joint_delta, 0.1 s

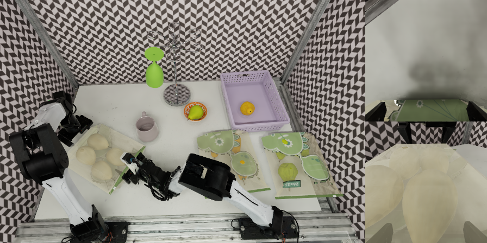R joints 67 140 71 59 8 1, 258 241 34, 51 84 -19, 86 -52 1, 78. L joints 19 116 88 -55 -6 -40, 384 452 57, 8 13 -99, 85 -52 0, 92. Camera -88 -14 861, 55 0 -83, -2 -100 -2

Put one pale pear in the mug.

R497514522494493498501 L494498494460522497500
